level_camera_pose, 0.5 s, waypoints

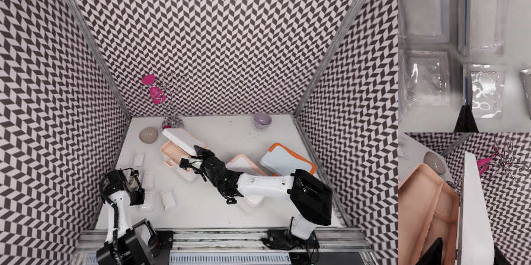R -41 668 425, -51 22 83, 35 -83 43, 46. L -314 822 273, -1 97 26, 100 0 5, 1. Camera 878, -3 78 63, 100 3 0
R490667356449522583535417543046 L422706318499597526600500505001

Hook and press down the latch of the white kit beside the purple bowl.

R489677352451539578499410544047 L421698321500595530600499503028
